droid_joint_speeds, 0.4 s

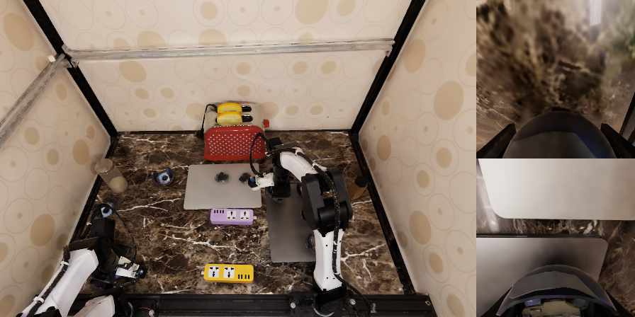R joints 14 118 89 -60 0 -76, 382 -220 41, 1 1 -100, 100 -3 1, 72. L joints 6 58 24 -51 -10 114, 131 356 20, 4 19 -98, -96 27 1, 87. Camera -110 -72 903, 61 0 -79, -4 -100 -3

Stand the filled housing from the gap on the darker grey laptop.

[0.00, 0.00, 0.00, 0.00, 0.00, -0.01, 0.34, 0.00, 0.00, 0.00, 0.00, 0.00, 0.00, 0.08]
